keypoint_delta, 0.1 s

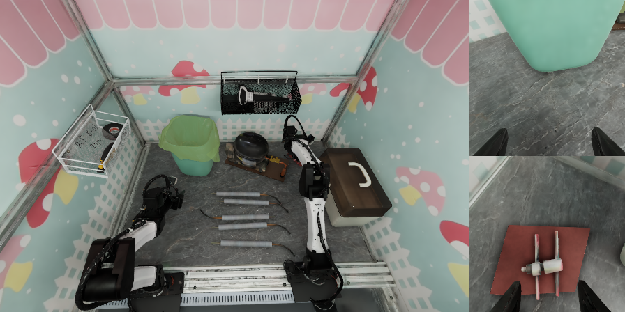R 389 842 702, 56 77 32, 51 -2 -86, 51. L -270 815 453, 11 48 87, 96 18 -22, 77. Camera 908, 1 77 63, 100 -2 0

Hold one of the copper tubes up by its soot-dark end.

R448460456483504509490510502 L516490495512547437562533489
